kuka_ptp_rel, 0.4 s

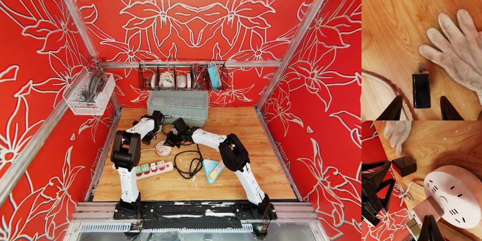R joints 46 134 104 -20 -30 68, 355 170 76, 4 75 -66, -20 -64 -74, 0. L joints -12 114 84 -53 -29 -74, 404 299 73, 20 45 -87, 90 -44 -3, 51. Camera -128 63 883, 64 1 -77, 0 -100 -1

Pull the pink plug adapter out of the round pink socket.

R: PTP_REL {A1 -0.22, A2 0.64, A3 1.04, A4 -0.97, A5 -0.76, A6 -0.46}
L: PTP_REL {A1 0.51, A2 -1.14, A3 5.14, A4 -9.75, A5 13.72, A6 4.66}
L: GRIP(46.8)
